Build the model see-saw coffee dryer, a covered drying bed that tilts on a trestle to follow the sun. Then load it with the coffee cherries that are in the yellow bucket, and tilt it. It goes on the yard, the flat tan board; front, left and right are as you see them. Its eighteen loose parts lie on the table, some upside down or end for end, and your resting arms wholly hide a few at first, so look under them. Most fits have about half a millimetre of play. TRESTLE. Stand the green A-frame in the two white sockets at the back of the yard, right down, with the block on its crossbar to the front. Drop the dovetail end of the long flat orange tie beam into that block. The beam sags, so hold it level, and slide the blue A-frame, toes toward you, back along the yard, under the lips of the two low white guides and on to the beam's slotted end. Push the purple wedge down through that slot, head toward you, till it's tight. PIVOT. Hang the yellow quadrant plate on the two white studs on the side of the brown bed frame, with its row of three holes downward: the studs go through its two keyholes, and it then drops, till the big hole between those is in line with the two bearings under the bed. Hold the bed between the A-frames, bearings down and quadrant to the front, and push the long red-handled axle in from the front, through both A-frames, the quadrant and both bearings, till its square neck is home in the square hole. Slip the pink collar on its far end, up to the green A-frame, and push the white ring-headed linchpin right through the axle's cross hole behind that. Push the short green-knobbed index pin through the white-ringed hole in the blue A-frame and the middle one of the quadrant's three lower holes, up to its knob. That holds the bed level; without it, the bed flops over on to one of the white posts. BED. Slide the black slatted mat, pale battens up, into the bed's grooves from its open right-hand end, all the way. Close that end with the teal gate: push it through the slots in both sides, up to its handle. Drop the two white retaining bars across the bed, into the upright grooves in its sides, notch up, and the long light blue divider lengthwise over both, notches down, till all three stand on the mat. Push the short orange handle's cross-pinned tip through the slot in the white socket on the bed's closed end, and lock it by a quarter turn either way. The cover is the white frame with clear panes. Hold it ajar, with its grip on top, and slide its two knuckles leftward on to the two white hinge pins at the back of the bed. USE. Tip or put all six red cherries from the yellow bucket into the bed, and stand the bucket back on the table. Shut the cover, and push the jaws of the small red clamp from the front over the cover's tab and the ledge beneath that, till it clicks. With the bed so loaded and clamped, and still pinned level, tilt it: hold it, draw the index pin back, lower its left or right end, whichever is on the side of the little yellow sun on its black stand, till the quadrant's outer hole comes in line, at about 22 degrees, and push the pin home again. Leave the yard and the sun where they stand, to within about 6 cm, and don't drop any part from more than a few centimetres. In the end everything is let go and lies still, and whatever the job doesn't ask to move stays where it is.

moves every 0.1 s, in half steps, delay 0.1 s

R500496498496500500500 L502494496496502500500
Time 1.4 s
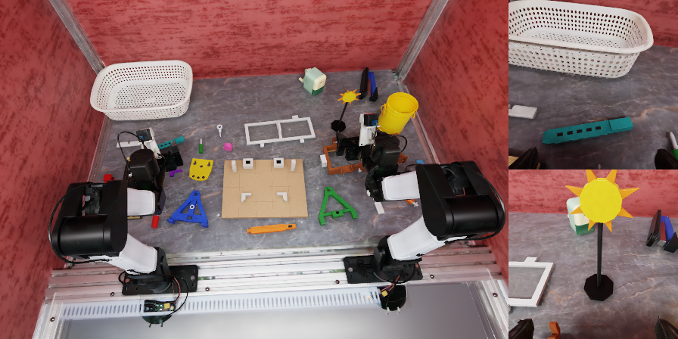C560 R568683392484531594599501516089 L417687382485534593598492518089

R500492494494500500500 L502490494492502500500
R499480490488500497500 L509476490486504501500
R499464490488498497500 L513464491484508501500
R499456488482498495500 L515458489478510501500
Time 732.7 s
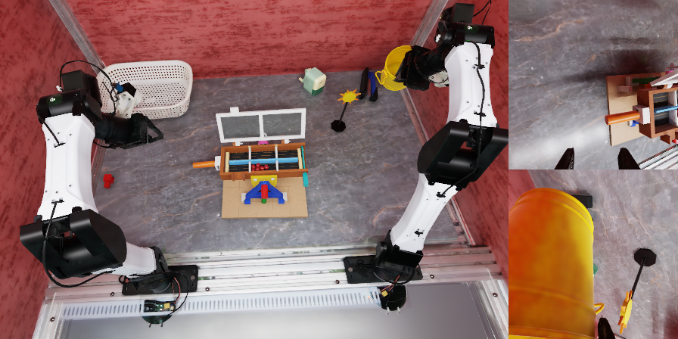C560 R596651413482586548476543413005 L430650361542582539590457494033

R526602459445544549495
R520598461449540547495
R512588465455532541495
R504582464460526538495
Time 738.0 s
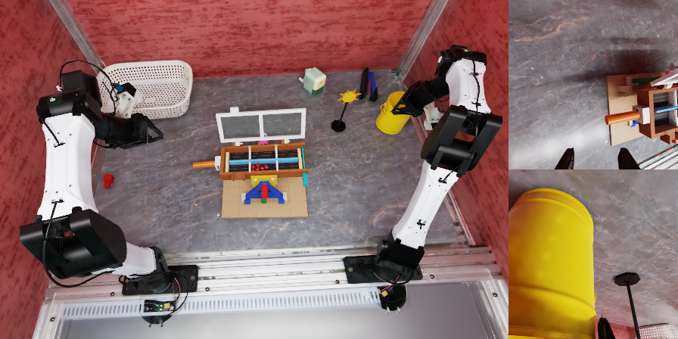C560 R604680409463590524440497420005 L430650361542582539590457494033

hold
hold
hold
hold
R500506502500500500525 L484508503494496502500
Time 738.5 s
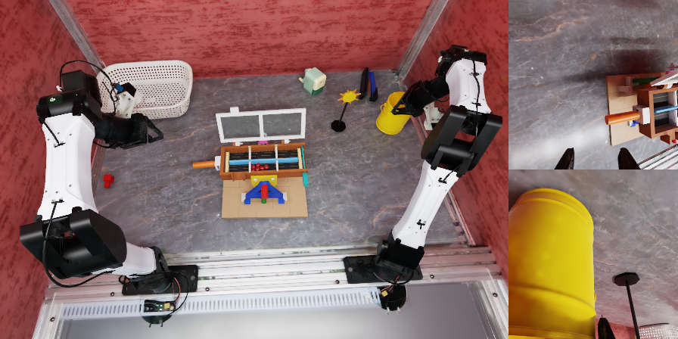C560 R604680409463590524440497420005 L430650361542582539590457494033

R500514502500500500525 L468516506490494505500
R500514500500500500519 L439540508481488511500
R500514500 L417564509475486519500
R506498492 L396590500469486524500
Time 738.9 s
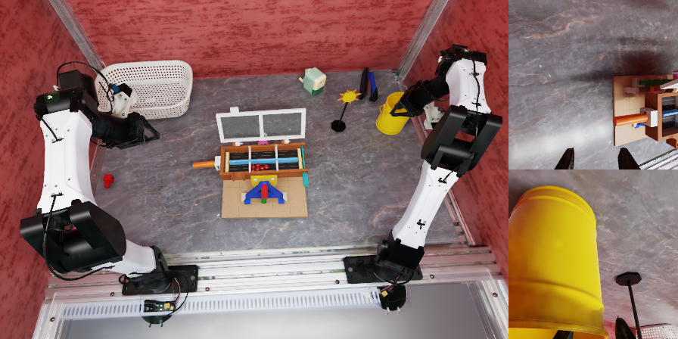C560 R605680410463590525440498420029 L425652362539584537591458500033

R511480487 L382604493466490528500
R513470485 L373610482466494530500
R517470481 L369614474466498532500
R515480477494500502500 L374610466468504532500
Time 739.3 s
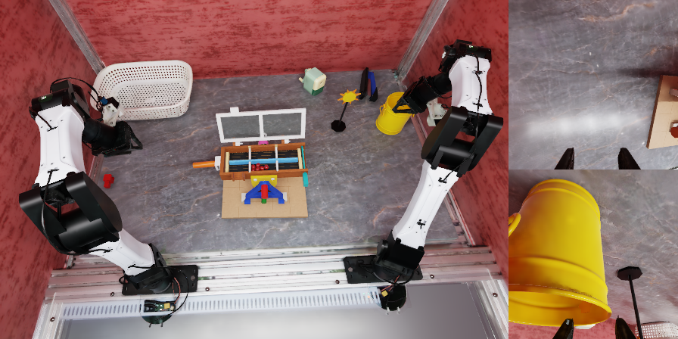C560 R605676410464590526441500419029 L410664362528592527594467512033

R512490475492500504500 L376604463470510532500
R493486482496492500524 L386592463474514531500
R477480489502482496524 L394584464476516529500
R454468493509470488513 L410572469482518525500
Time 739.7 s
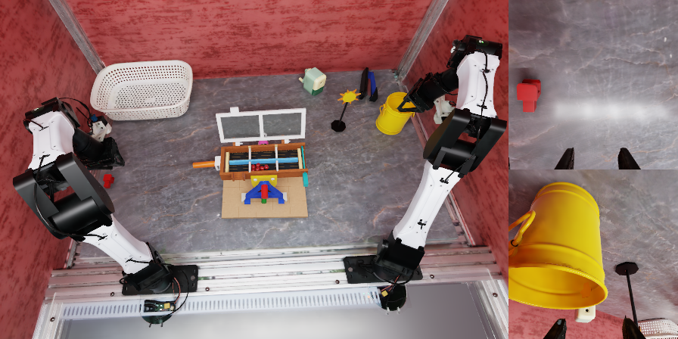C560 R607671408464590526442500419046 L390681357514598513597484516033

R438456498515462485500 L420564471485518521500
R416440497523450477500 L435556478489518517500
R408422495532442472500 L447550485491516515500
R405410488538436466500 L463546488493514512500
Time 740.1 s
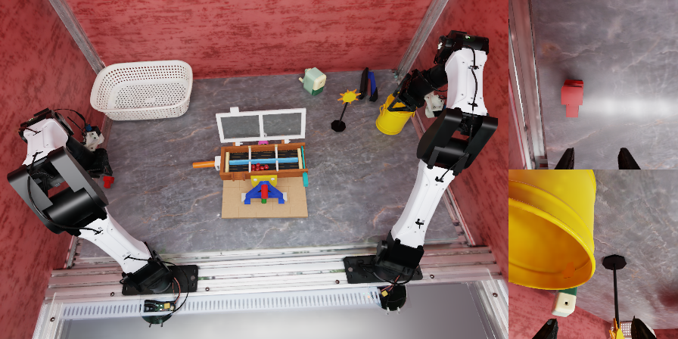C560 R597668409463590524459507409052 L378689354505600508599494511033

R405414486540434464500 L471544490493510510500
R407430482538432464500 L477544491494508506500
R413440481538432462500 L482546493494506504500
R413446479538428460500 L488538491494504502500
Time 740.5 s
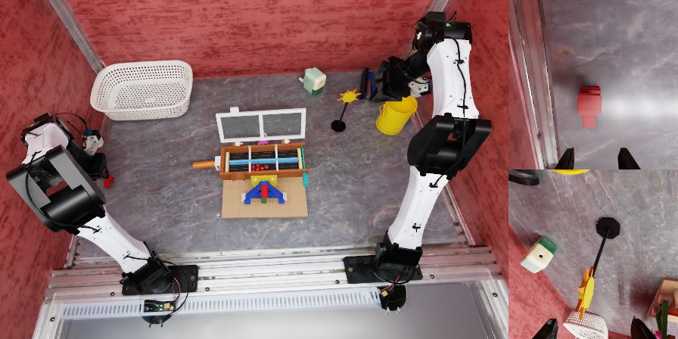C560 R578656408466590528495528404052 L374693354501600508600499506033

R413442475543426458500 L493528490494502502500
R413440473545424457500 L495520490494502502500
R416442469545422457500 L495518488494502500500
R422444469547422457500 L497518486492502500500
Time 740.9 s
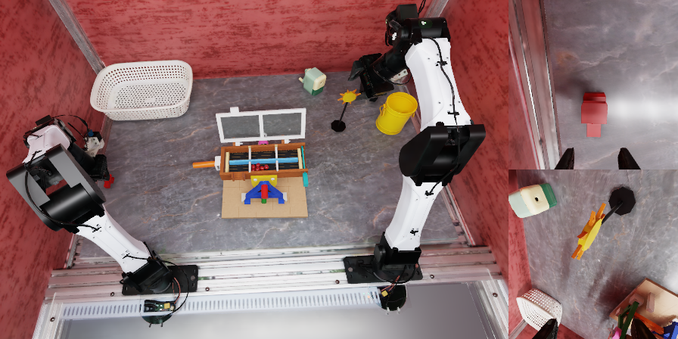C560 R561649403469590531537541417052 L373695355500600509600500505033

R426452468547422457500 L499518486492502500500
R430456466547422455500 L501516488492500500500
R432456468547422455500 L501512490
R436458470549422453500 L500504496
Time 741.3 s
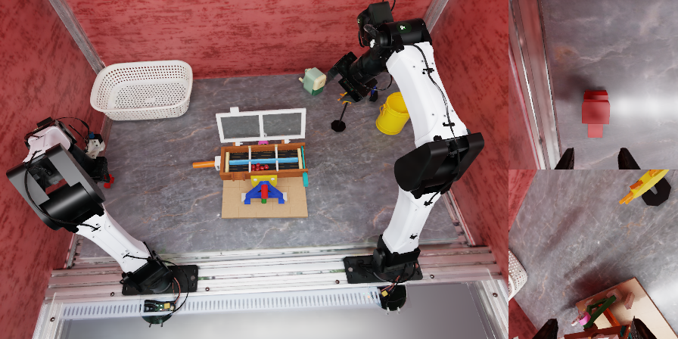C560 R545643396471589534573544448052 L373697354500600506600500505033

R442462470547424453500 L500500498
R446466469547424453500
R448466473547424453500
R452470473547424453500
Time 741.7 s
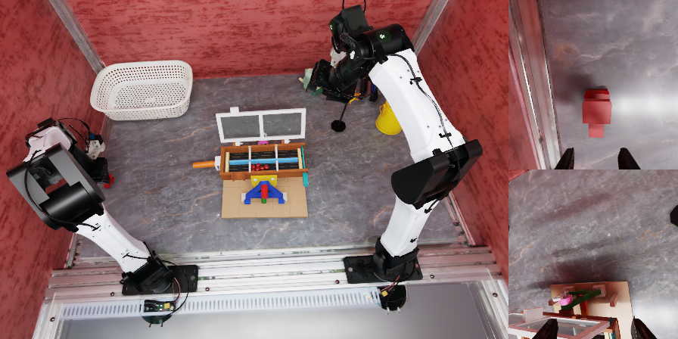C560 R532639389473588539594533491052 L373697353499600505600500505033

R451470475547424453500
R453474477547424453500
R455474479547424453500
R457478479547424451500
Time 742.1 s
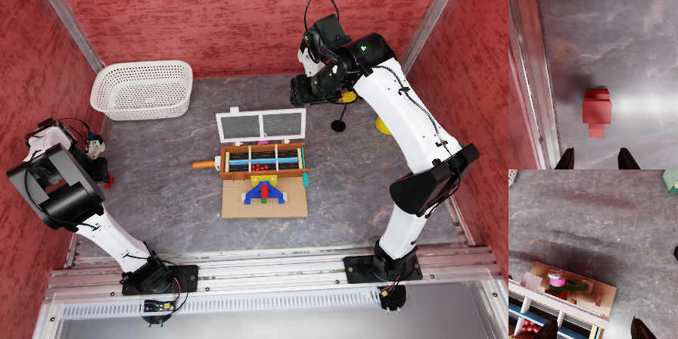C560 R522638383475587542593510535052 L373697353499600505600500505033

R457480481547424451500
R457484483547426451500
R459486488545426451500
R458488492545426451500
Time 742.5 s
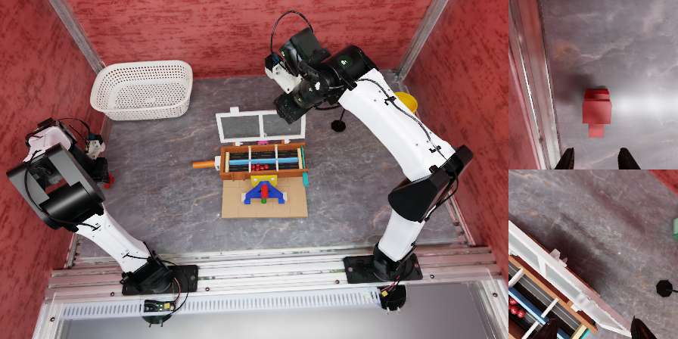C560 R513639377477586546570482569052 L373697353499600505600500505033

R458490494545426451500
R458500498541430450500
R458506500539434452500
R463510508535442458500
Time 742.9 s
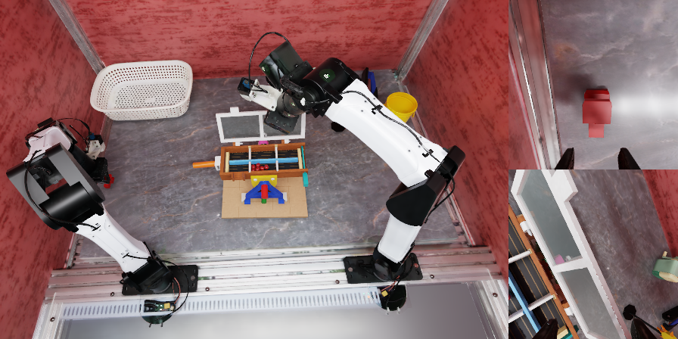C560 R505640373478583551532457584052 L373697353499600505600500505033

R467520512530450462500
R473524518524464469500
R475526521520472475500
R483518519515484485500
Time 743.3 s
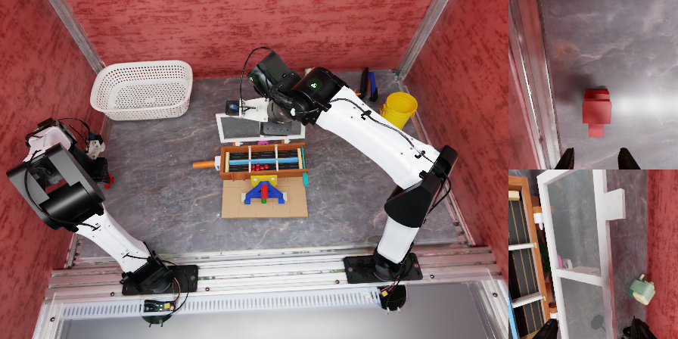C560 R501642373478581554501444583052 L373697353499600505600500505033

R489512515511492491500
R495504512508498496500
R495504510508500498500
R495502510506500500500
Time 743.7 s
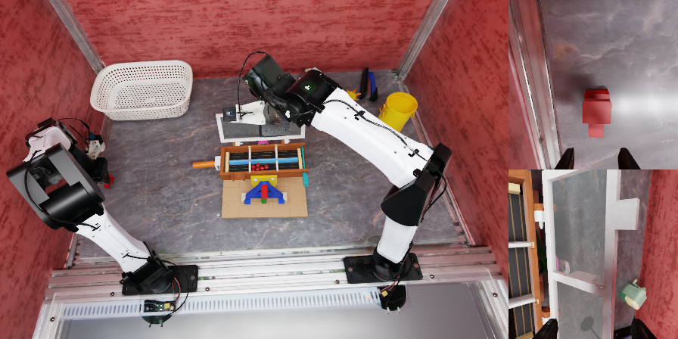C560 R500644374479581555493442581052 L373697353499600505600500505033

R495502510506502500500
R496502508
R498502504
R498504502
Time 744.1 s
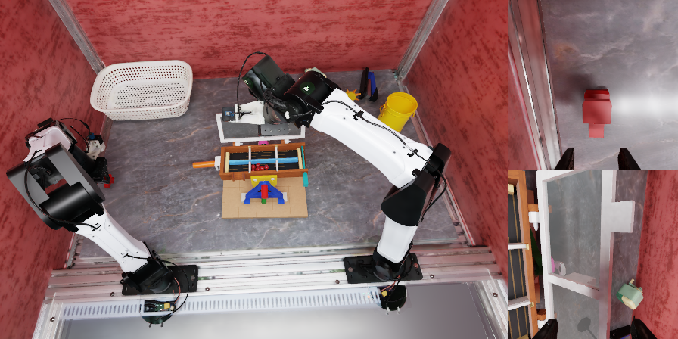C560 R499644375479579557493441580052 L373697353499600505600500505033

hold
hold
hold
hold
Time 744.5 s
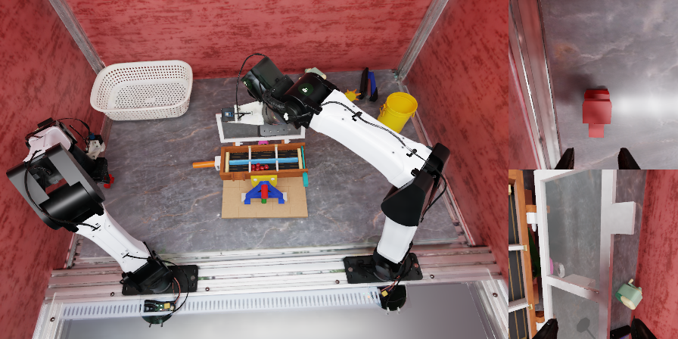C560 R499644375479579558493440580052 L373697353499600505600500505033

R500506508 L500514502
R497514516 L500528502500502498500
R495522522 L502536502
R493532524 L504542498
R495532524 L506538494
R495528524 L508534494
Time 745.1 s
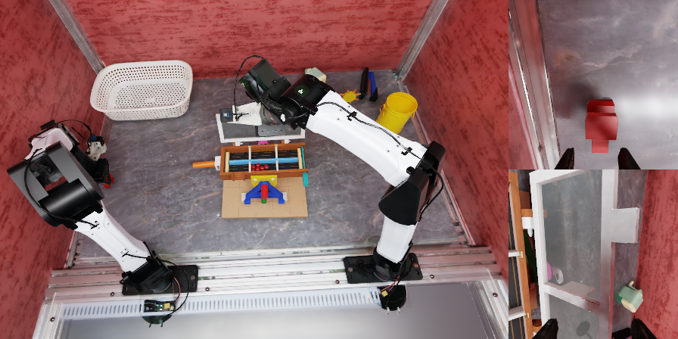C560 R498647377480579558494440580052 L372701354499600505600500505033

R495520520500498502495 L506528496
R495516516500498502495 L508526496
R495512510 L508522494
R496506506 L510520493
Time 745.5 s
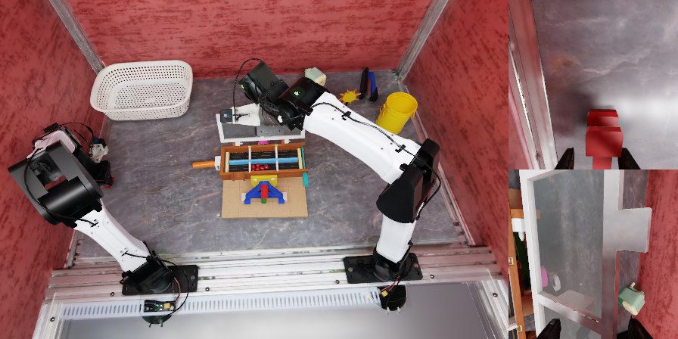C560 R497650379480579559494439579048 L372704355499600506600501505033

R498502500500496502500 L510516493
R498502494502496500500 L510514493
R501498488504496500493 L513512491
R501486484508496502493 L513510491
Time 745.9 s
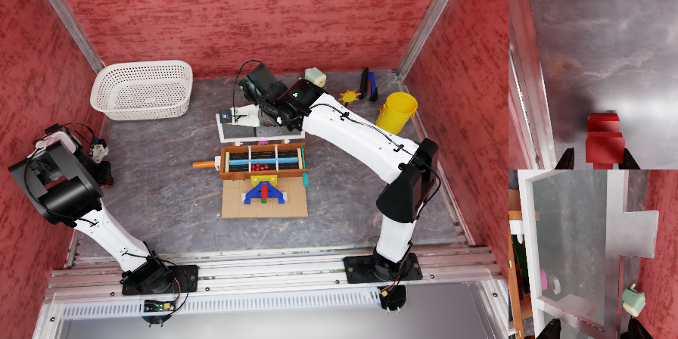C560 R497652379480579558494440579047 L372705355499600506600501505033

R501472478512498503492 L513510491
R504468468512496503495 L510508493
R502470460512496503493 L506504496
R506474458514498505495 L504502498
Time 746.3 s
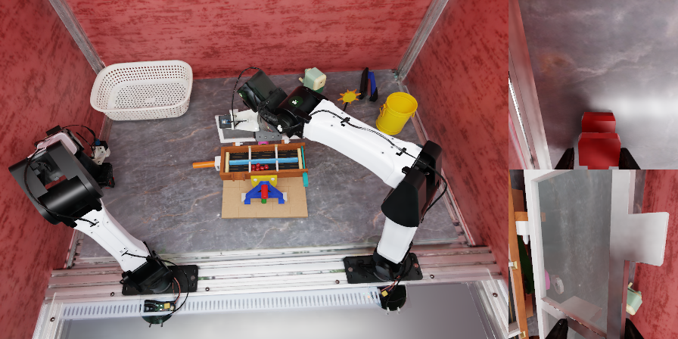C560 R496651377480576562493436576036 L373706354500600505600500504033

R507478456514498505494 L502500500500500500467
R508480458516500505500 L500500500500500500467
R506476460520502505494 L500500500500500500486
R506474464522504507500 L500498500500500502487
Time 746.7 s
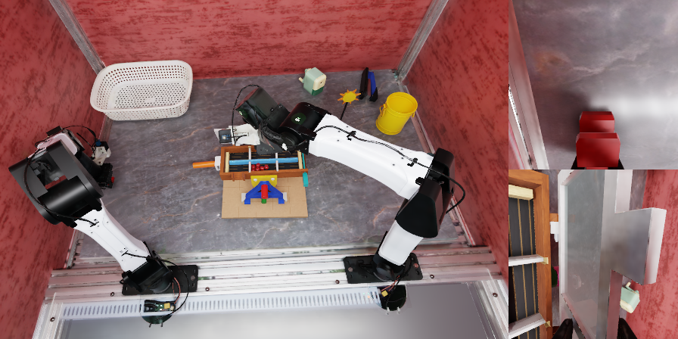C560 R496653369479573565489433573029 L373706354500600505600499504013

R508474464523504509495 L500498500500500502487
R508478464523504511500
R508484462523504511494
R506488466523504511500
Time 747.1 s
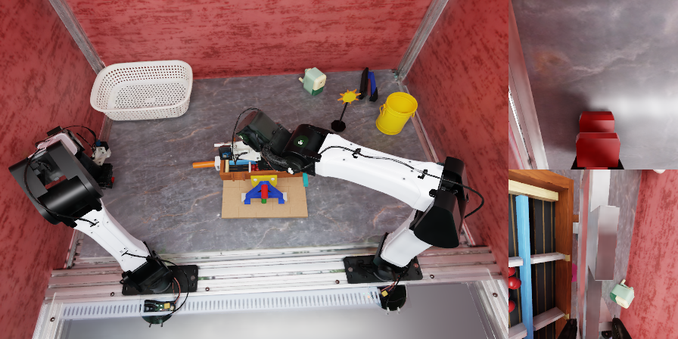C560 R497654362479568571488427567023 L373706354501600505600499504013

R506488474525506512500
R505488478525506514500
R505488482527506514500
R507488484525506516500
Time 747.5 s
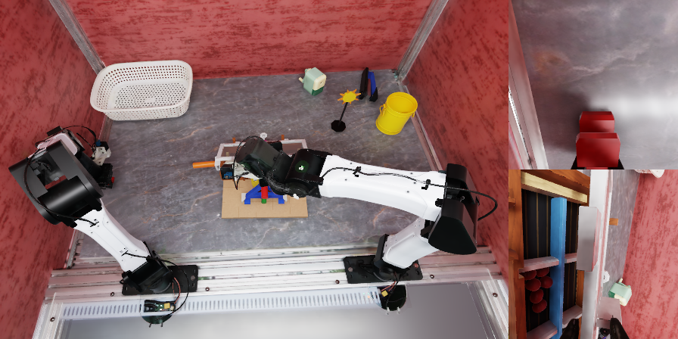C560 R497659355478562576486421560021 L373706354501600505600499504013

R505488490525506516500
R504486492523506515500
R502476500519506515500
R502476500517506515500
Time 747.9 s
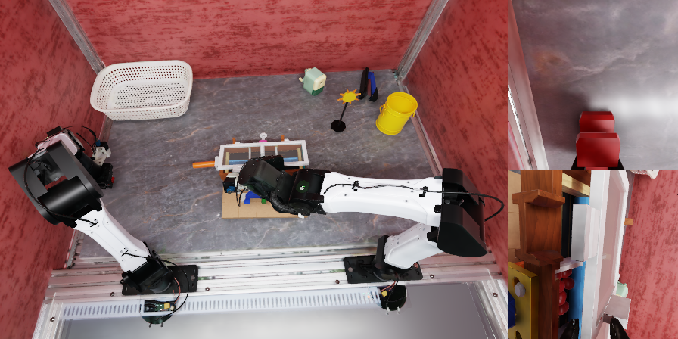C560 R498664351478555580486417554021 L373706354500600505600499504013

R502474502517506515500
R502478500515504513500
R502480500513504513500
R502480502513504511500
